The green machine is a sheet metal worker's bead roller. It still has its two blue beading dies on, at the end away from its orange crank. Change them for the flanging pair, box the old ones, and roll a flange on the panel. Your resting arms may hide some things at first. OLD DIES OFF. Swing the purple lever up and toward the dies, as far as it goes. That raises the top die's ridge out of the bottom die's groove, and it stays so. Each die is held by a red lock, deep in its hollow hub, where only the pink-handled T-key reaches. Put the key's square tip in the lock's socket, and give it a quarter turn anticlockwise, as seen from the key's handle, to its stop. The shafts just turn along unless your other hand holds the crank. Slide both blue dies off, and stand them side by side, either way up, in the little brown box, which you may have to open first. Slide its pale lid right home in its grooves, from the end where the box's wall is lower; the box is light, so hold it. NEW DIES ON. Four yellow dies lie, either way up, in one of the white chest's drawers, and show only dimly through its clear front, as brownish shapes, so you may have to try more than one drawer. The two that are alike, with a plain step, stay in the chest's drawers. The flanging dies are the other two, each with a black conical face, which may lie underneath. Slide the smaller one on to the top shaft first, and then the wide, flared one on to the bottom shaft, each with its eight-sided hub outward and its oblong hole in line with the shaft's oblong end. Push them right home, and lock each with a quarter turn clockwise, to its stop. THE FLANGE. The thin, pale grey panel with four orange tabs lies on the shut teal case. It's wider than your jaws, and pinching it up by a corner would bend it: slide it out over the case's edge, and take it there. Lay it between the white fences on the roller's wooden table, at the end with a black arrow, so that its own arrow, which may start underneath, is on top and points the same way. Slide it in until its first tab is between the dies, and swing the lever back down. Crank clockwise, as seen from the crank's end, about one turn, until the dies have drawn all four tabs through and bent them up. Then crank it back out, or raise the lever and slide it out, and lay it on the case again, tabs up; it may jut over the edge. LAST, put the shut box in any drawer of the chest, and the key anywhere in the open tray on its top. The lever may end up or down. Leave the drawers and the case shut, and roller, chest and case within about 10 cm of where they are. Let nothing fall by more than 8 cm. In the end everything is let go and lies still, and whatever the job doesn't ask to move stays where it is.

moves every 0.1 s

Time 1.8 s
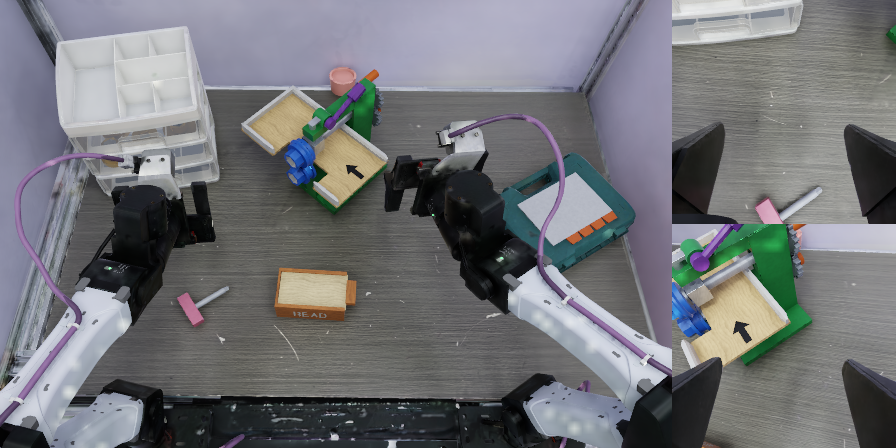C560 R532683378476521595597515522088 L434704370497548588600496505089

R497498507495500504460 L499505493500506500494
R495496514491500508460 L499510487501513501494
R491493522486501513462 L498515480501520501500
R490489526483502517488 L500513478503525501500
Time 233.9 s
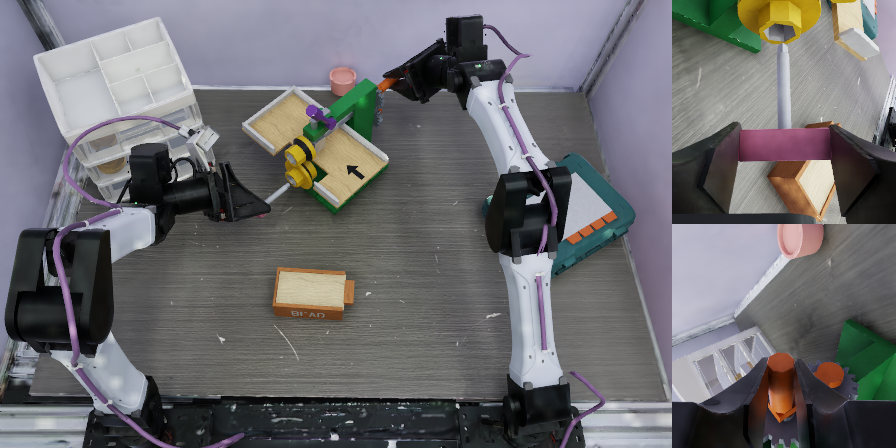C560 R528704446456559567543580458018 L467715381586530542549429450064

L504499509
L506499510
L507498512
L507497512
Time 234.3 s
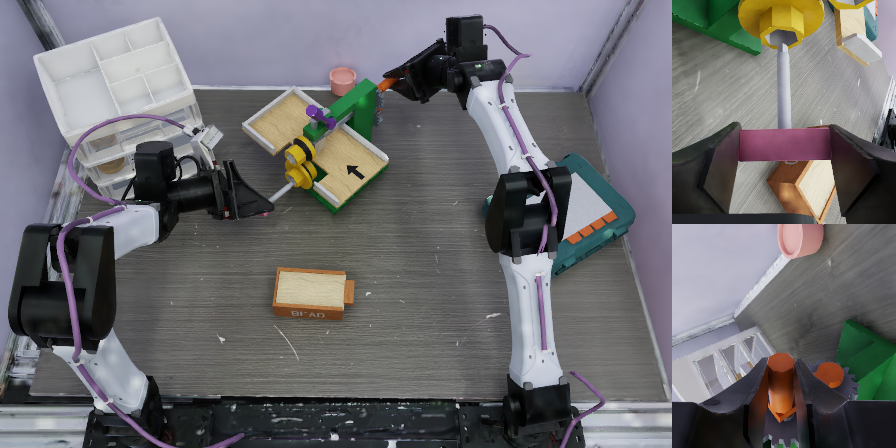C560 R528704446456559567543580458018 L468716383586531541549428451064

L507496513503500500490
L504497511504500500490
L502497509504500500490
L501497507503500500490
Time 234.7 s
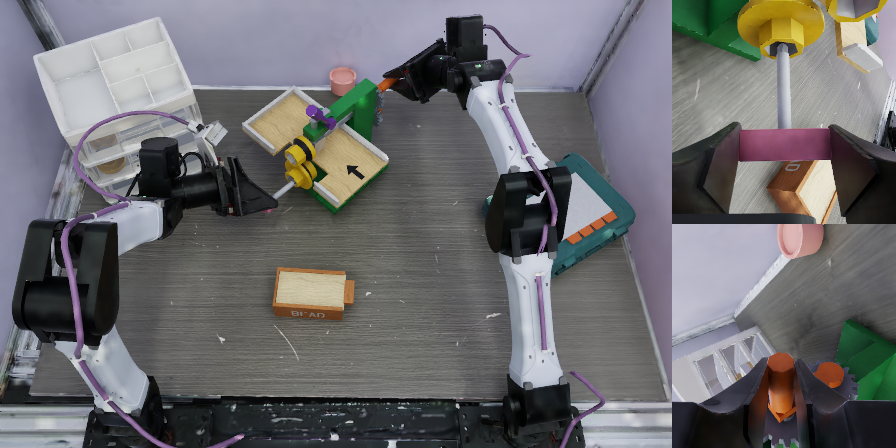C560 R528704446456559567543580458018 L470716384586531541549428451064

L500497506503500500490
L500497506503500500490
L500498505
L500498505
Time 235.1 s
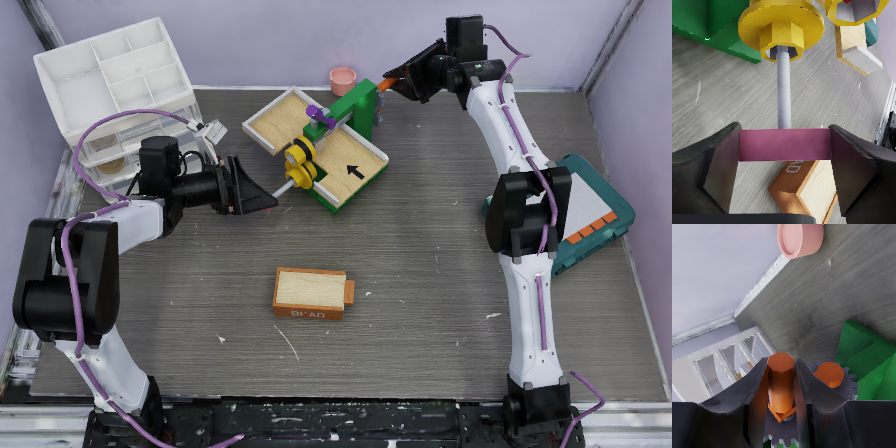C560 R528704446456559567543580458018 L470716385586530541549428450064

L500498504
L500498503
hold
hold
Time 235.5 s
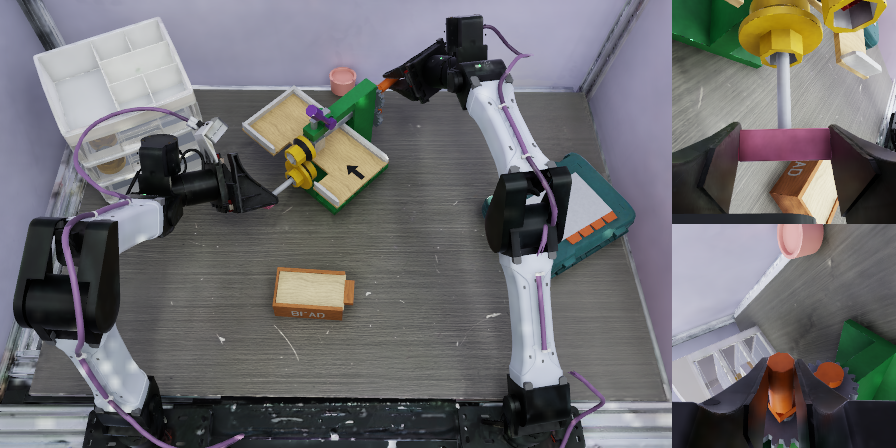C560 R528704446456559567543580458018 L470715386586529542549429449064

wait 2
L502501502
L504501504
L506500506
L507500505
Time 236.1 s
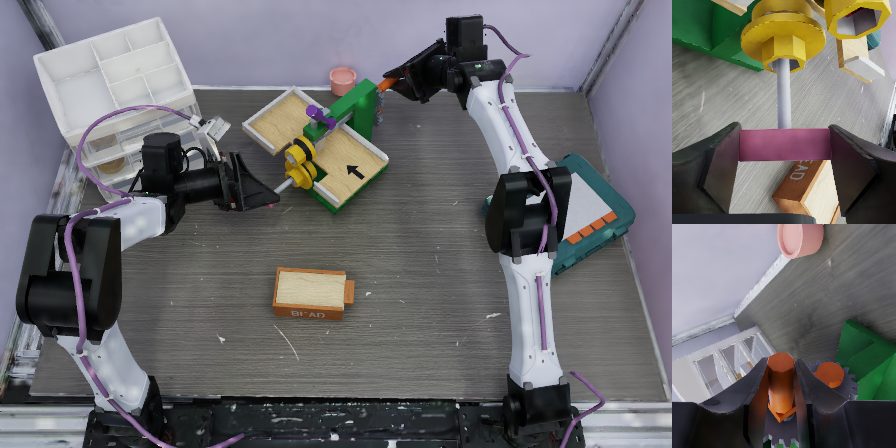C560 R528704446456559567543580458018 L471715387586530542549430449064

L505499503
L502500501
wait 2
L501500500504499504490
L501500500509499509490
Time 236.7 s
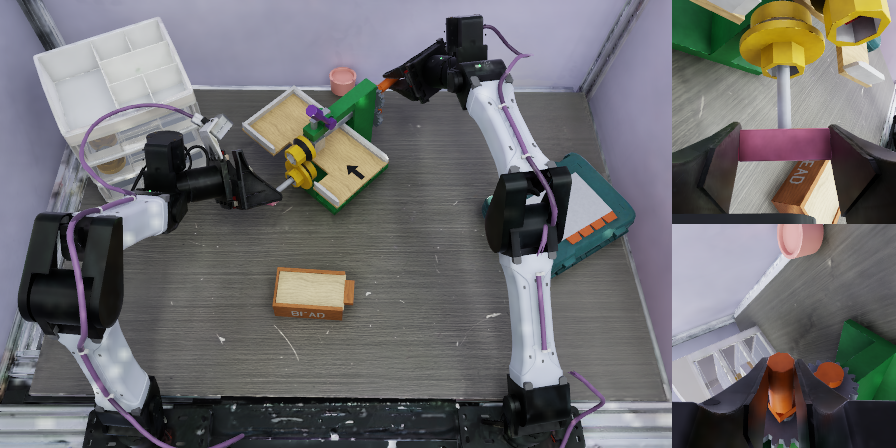C560 R528704446456559567543580458018 L471715388586530542549430448064

L502499500514499515490
L502498500518499519490
L502499500521498522490
L502499500523499523490
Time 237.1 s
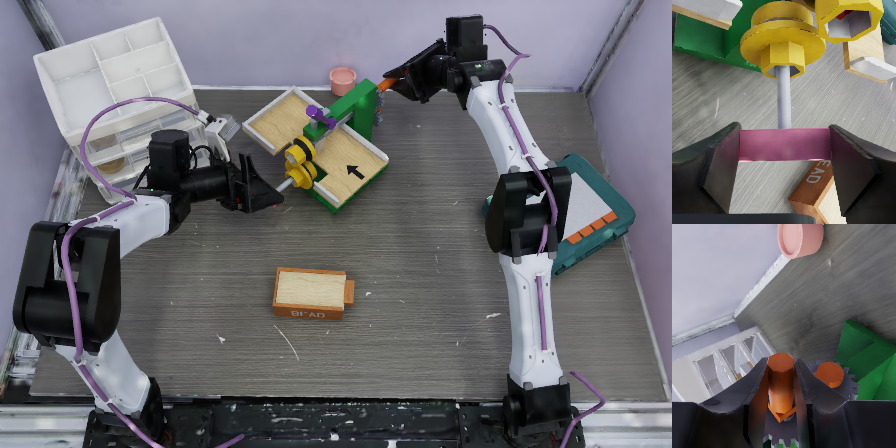C560 R528704446456559567543580458018 L472715387581536546559444441064

L502500500524499523490
L502500501525499524490
L502500501525500524490
L501500501525500524490
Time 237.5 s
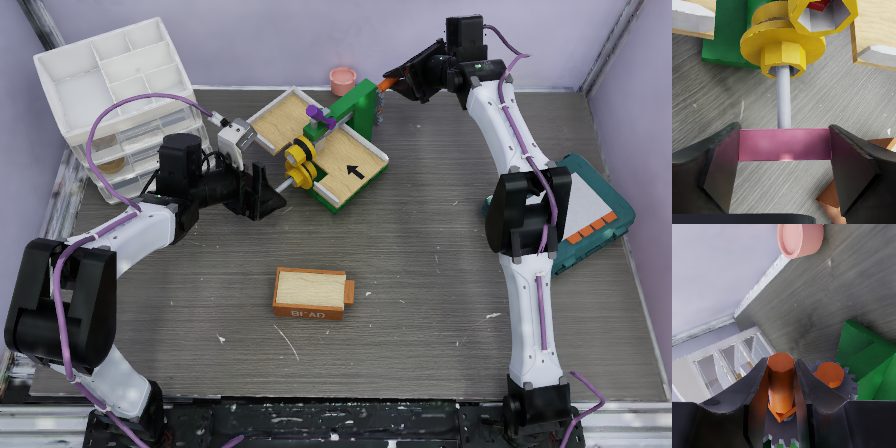C560 R528704446456559567543580458018 L472715387572543554568470433064

L501501501525500523490
L501501501525500523490
L501501501525500523490
L501501501524500523490
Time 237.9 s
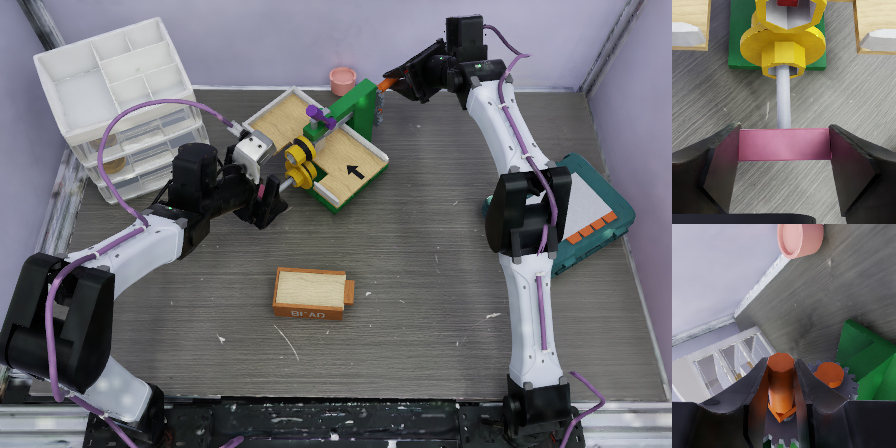C560 R528704446456559567543580458018 L473715387563545563572498430064

L501501501524500523490
L501501501524501522490
L501500501524501522490
L501500501524501522490
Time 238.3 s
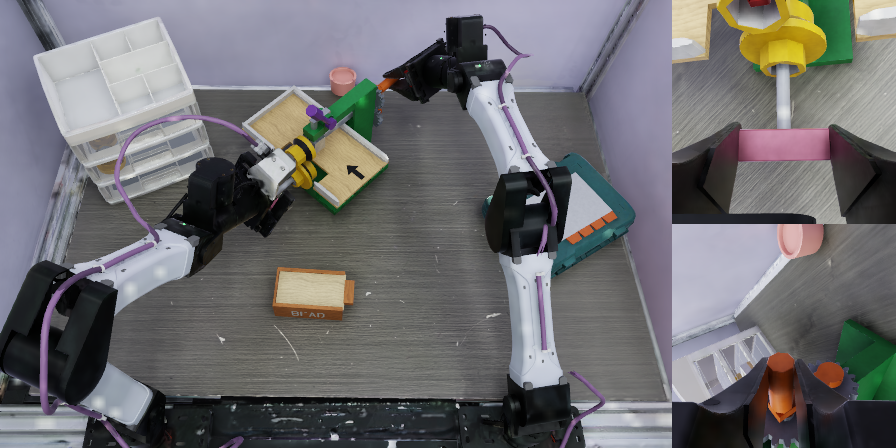C560 R528704446456559567543580458018 L473715386553545572569526433064

L501499501524501522490
L501499500524501522490
L501498500523501522490
L501498500523501521490
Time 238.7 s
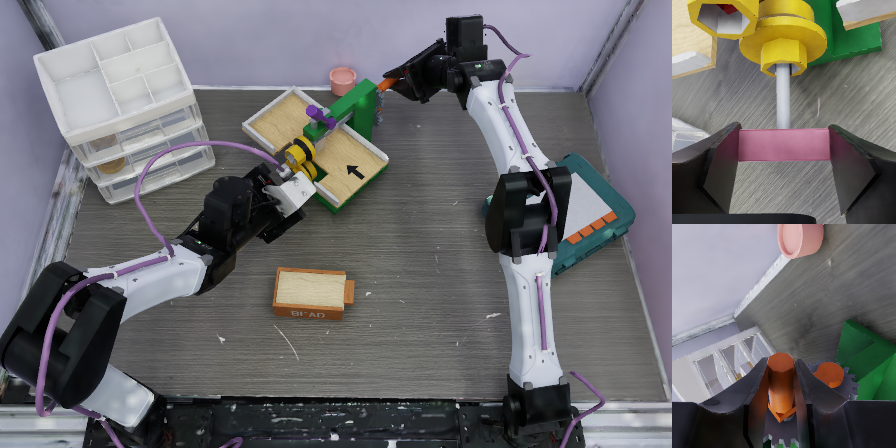C560 R528704446456559567543580458018 L473715386544540580561553441064

L501498500523501521490
L501498500523502521490
L501499500522502521490
L501499500522502521490
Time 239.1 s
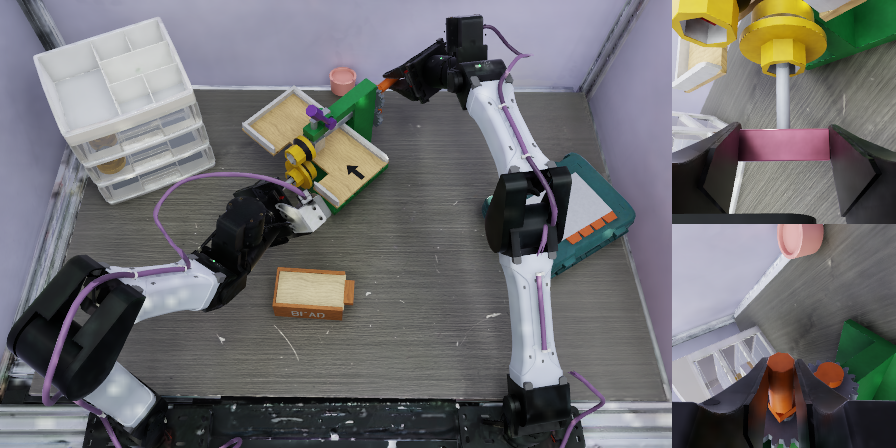C560 R528704446456559567543580458018 L473716386537532587548574453064

L501498499521502521490
L501498499520502520490
L501498499515502514490
L501498500510502510490
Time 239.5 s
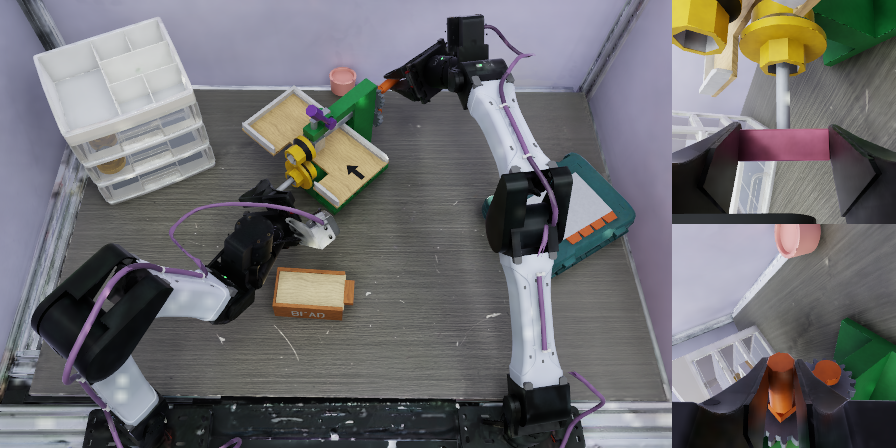C560 R528704446456560567544579457018 L473716386532523592536587465064

R498499502 L501497500506503506490
R497499503 L501498499504503505490
R497499503 L501498499503503504490
R497499503 L501498499503503504490
R497499503 L501498499503503504490
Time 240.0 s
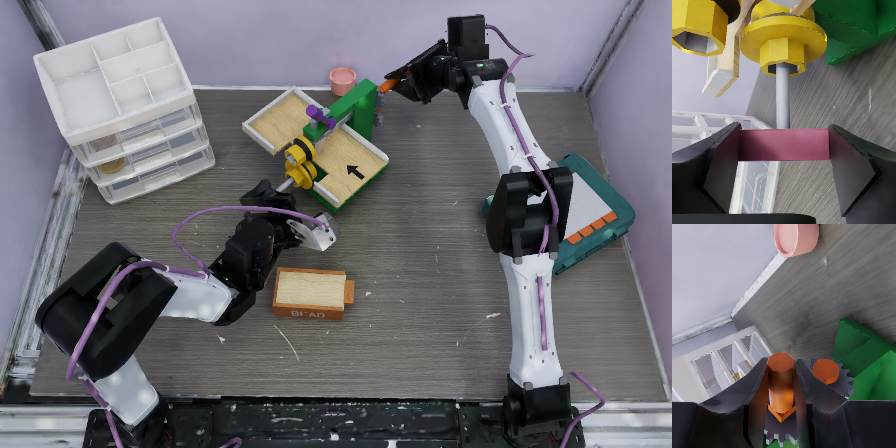C560 R528704446456560566544579457018 L473716386531523592534588467064

R497499503 L501498499503503504490
R497499503 L501498499503503504490
R497499503 L502498499502502503490
R496499504 L502498499502502502490
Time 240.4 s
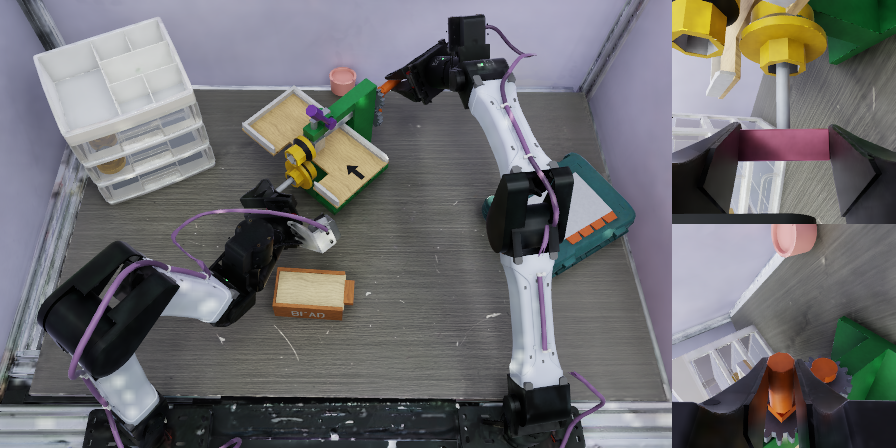C560 R529704445456561566544579457018 L473716386532522592531589468064

R496499504 L502498499
R496499505 L502498499
R495499505 L502498499
R495499505 L502499499
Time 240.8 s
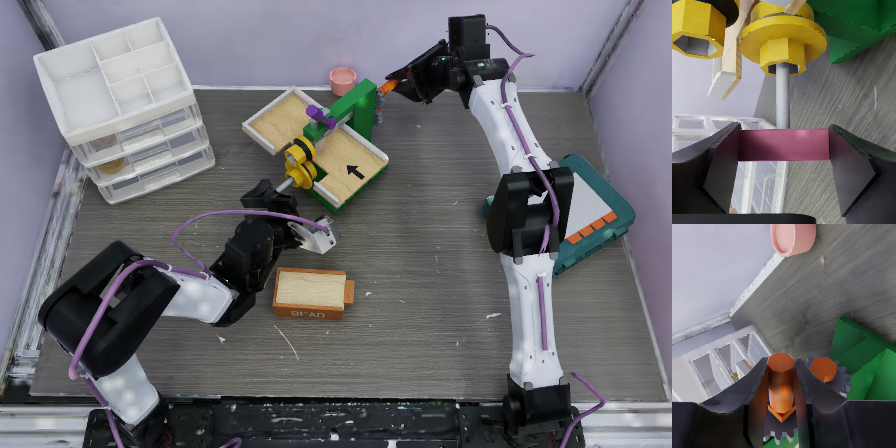C560 R529704445456561566544578457018 L473716386532522592530590469064

R495499505 L501498499496501494490
R495499505 L501498500491501489490
R495499505 L501498500487502485490
R495499505 L503498499483502481490
R496499505 L503498499485500484490
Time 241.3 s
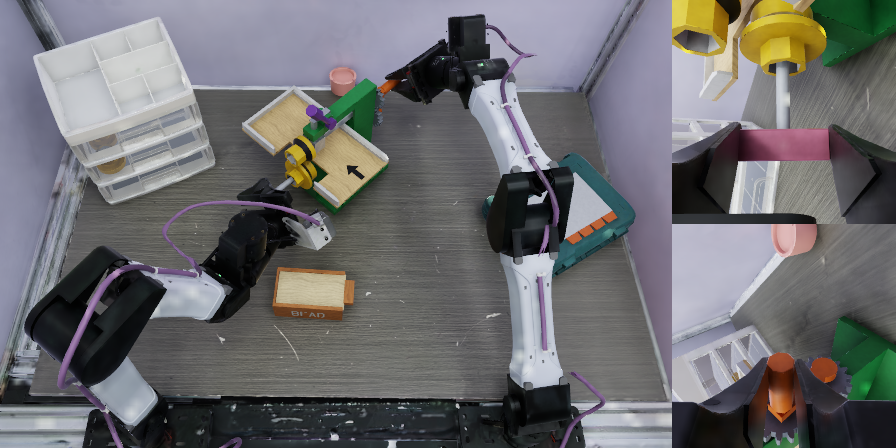C560 R529704445456561566544579457018 L473716386536526590535585461064

R496499504 L503499499488499487490
R497499503 L496499493492498490490
R498499501 L490499486494498492490
L480500477494498492490
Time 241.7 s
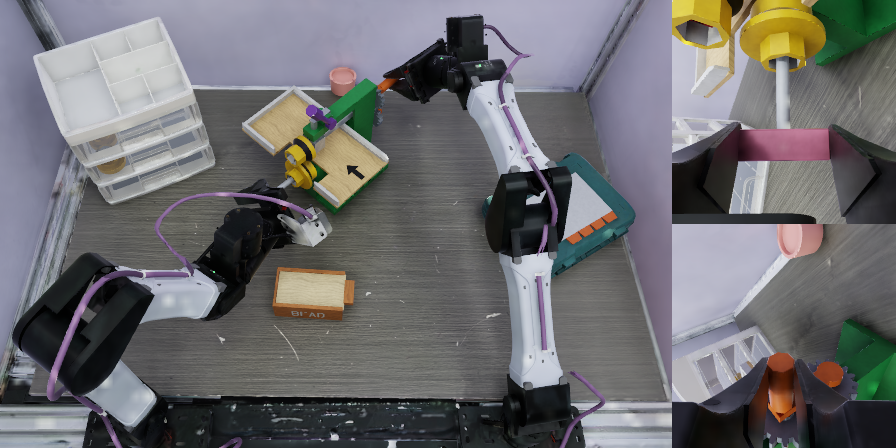C560 R528704446456559567543580458018 L472715384538528588538582457064

L473500469495497493490
R500499500500500500514 L471507479492491488490
R500499500500500500508 L474513492489486484490
R500499500500500500522 L476521504485480480490
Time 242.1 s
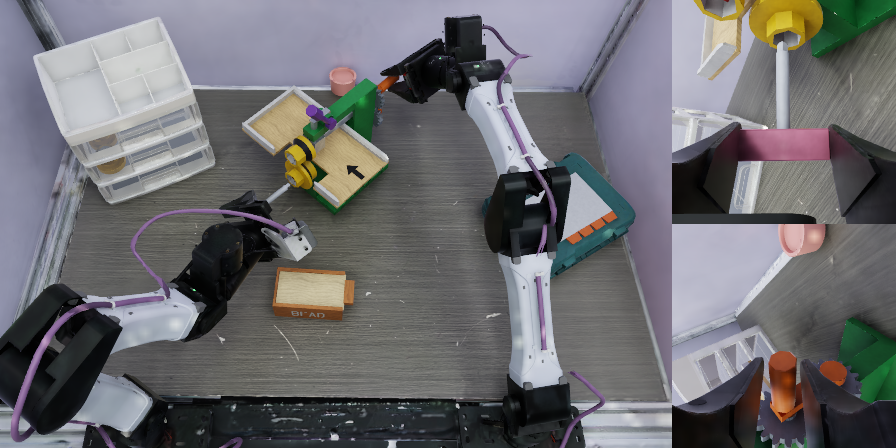C560 R526704446455559567542580458028 L468713378541525588544578457064

R503500500500500499513 L475526507483477477490
R511493493500500499510 L476527509482476476490
R518486485 L475524511483474475490
R523478476 L475520513485473474490
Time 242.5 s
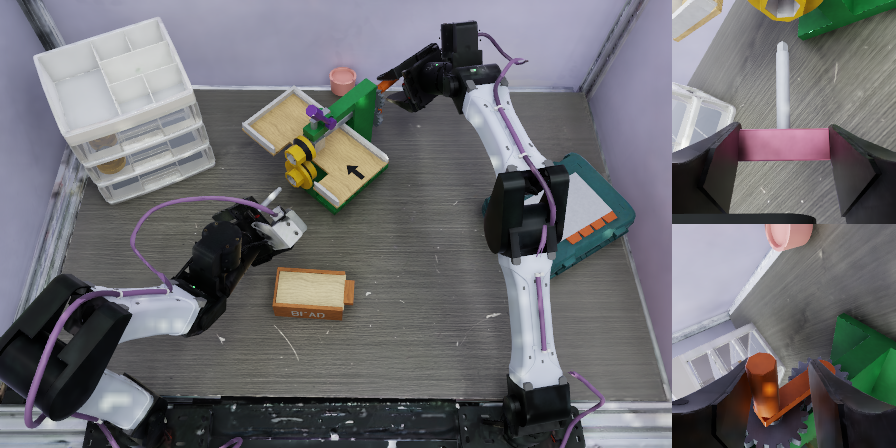C560 R526708444455562564543578454040 L465720379535530589562563454064

R525459472503500499500 L476517514485472474490
R535456476505502496500 L476517515485472474490
R543463482506503492500 L476517515485472474490
R549479484504504489500 L475519514485472475490
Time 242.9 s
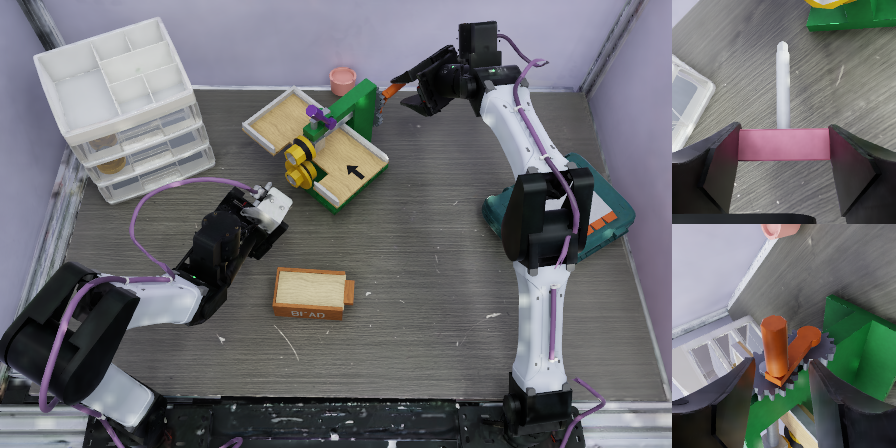C560 R533702437458563565544577454040 L462723383527533590580544460064

R552492484501505486500 L475522511484472475490
R554499483499507485500 L475522511484472475490
R554499481498507484500 L476521511484472475490
R554495480499507484508 L476521511484472475490
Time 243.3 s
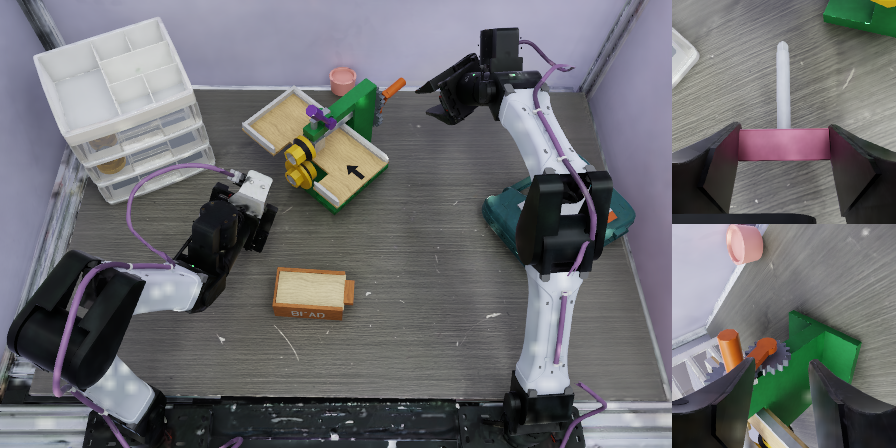C560 R546706434469569565549570449041 L458727386520539590593522470064

R555493480499507483508 L476522510484472476490
R555493479499507483506 L478529507486475480490
R556495479498507483500 L481535504488479485490
R556497478497507483500 L485537502491483490490
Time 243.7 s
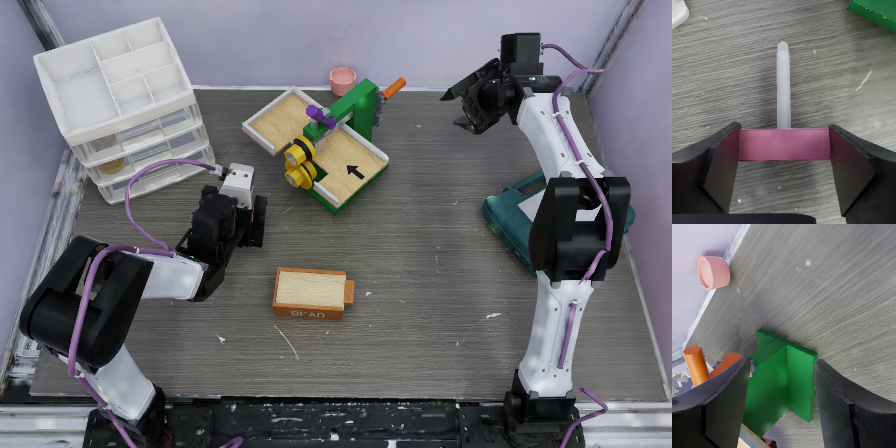C560 R559708430482574565555563444047 L455736387514546588598506482064

R556498477497507483500 L487531503495486493490
R556498476497507483500 L487517504498487494490
R555498476497507483500 L486507504500488495490
R555496477497507483500 L486502503500488495490
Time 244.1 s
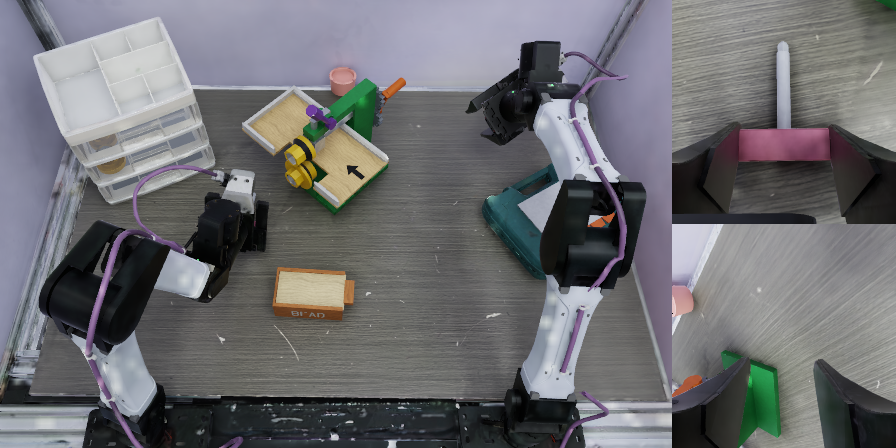C560 R572711426495578563558553439047 L456740388513547587599503483064

R555496477497508483500 L485503501499488496490
R556496476497508483500 L484506499497488497490
R556496476497508483500 L484508498496488497490
R556495477497507482500 L485508498496489498490
